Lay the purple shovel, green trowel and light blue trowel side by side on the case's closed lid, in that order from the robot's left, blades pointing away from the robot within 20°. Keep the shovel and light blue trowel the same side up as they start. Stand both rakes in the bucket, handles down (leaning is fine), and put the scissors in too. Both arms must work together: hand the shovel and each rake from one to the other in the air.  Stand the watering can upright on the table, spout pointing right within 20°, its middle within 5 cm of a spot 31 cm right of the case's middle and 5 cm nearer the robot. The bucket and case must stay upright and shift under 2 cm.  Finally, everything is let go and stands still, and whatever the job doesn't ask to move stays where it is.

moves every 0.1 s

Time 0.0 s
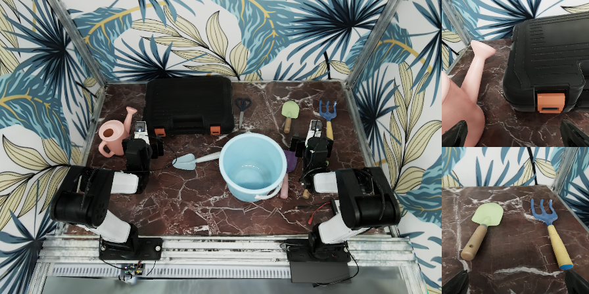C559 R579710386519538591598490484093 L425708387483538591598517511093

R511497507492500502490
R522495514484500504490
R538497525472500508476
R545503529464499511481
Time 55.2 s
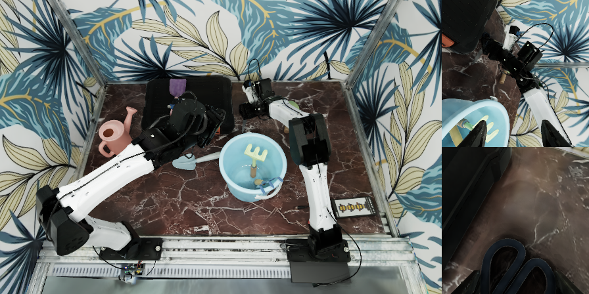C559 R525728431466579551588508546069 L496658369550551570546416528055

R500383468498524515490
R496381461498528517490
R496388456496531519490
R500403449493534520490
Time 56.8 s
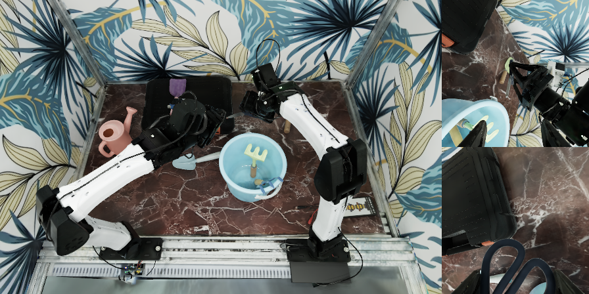C559 R523683396474584547590539480069 L496658369550551570546416528055

R497487507505500502490
R498500504
R499504502
R499505502
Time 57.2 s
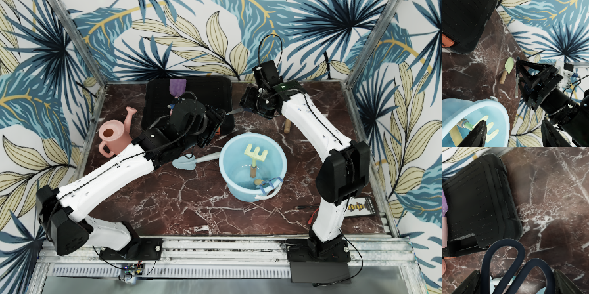C559 R522680397473582550589541481069 L496658369550551570546416528055

R499505501
R499505501
R500506501
R500506501
R500506500
R499504500
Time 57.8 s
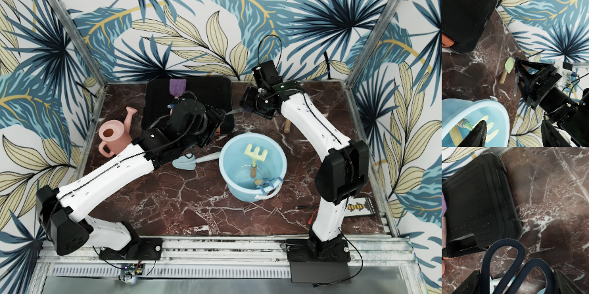C559 R522681398473582550589541481069 L496658369550551570546416528055

R500502500
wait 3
L502503504499500498500
L504507509499500496500
L509512516499500495500
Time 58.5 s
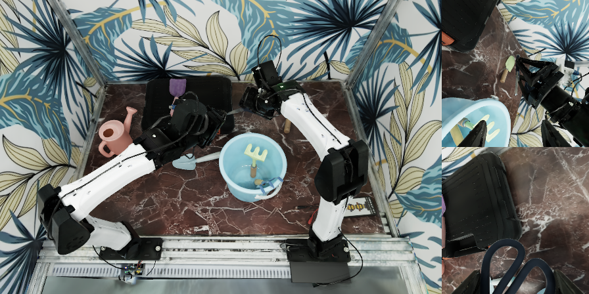C559 R522681398473582550589541481069 L498660369551552568547416528055

L514513522500500493500
L516510527501499493500
L516506527502499494500
L515501525502499494478
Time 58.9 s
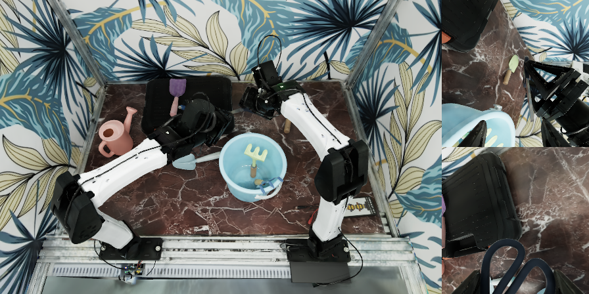C559 R522681398473582550589541481069 L502669375552554566547417530050

L514496523503498494478
L511489521504498493476
R499499499 L508490518503498495487
R498498499 L504489514503498495493
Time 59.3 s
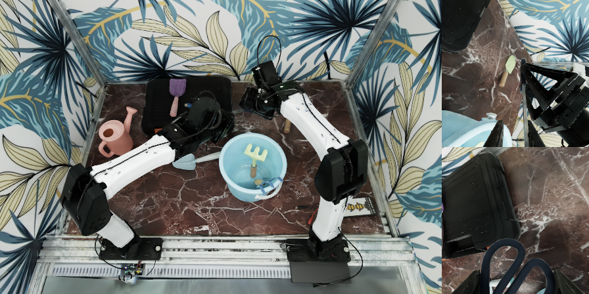C559 R523682398474583550590540481069 L506670379553552567545416529022

R498498499 L501491511502498496500
R499498499 L499489508502498496500
L499489507502498497500
L499489507502498497500
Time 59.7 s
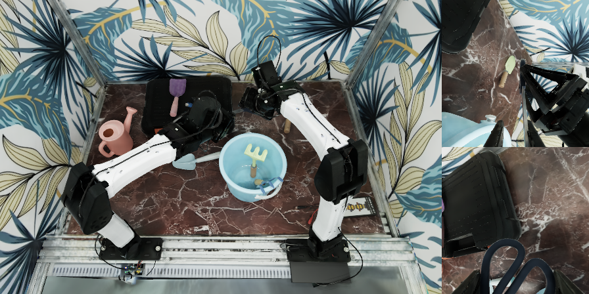C559 R522682398473583549589540481069 L506670380553552567545416529022

L499489507502498497500
L499489507502498497478
L500490505502498497478
L499496503500499498492
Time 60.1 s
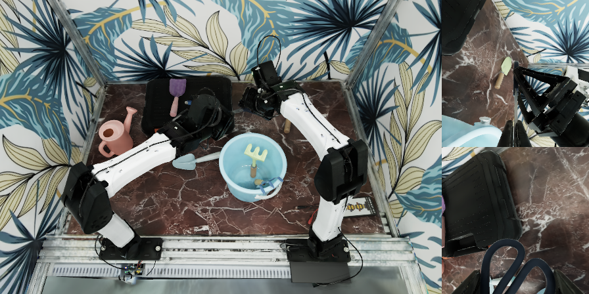C559 R522682398473583549589541481069 L507668381554549568543414528004

L499498502
L499498502
L499498502
L499498502
L499498502
L499498501
L499499501
L498499501
L499499501
hold
L499499501
L499499501
L499499501
hold
L499499501
hold
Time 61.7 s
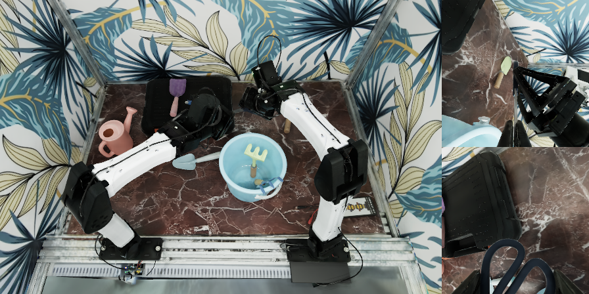C559 R522682398473583549589541481069 L507668381555549568543414528004

R500499500501500500518
R500499500501500500518 L499499501
R500500499500500500514
R501503500 L505499496503503503496
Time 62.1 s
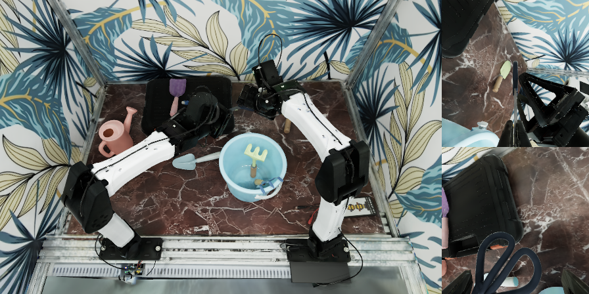C559 R522680398472582551589542481086 L504668383552549570538414532004

R501506499 L506499494503504503496
R500506499 L505499495503504503496
R503499498 L505499495502504503496
R506492497 L504499496502503502496
